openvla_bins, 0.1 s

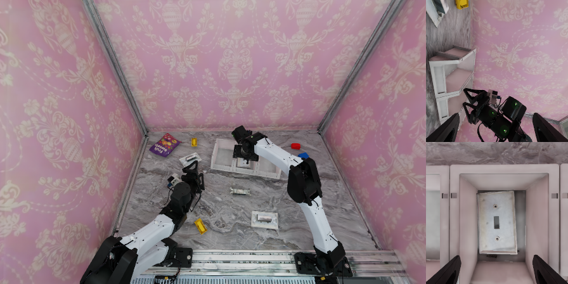R 172 73 995, 9 27 96, 98 14 -13, 78. L -65 122 825, 27 -66 70, -22 -76 -62, 80. Camera 897, -3 -65 -76

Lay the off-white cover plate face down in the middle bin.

128 128 128 128 128 128 232 128 128 128 128 128 128 218
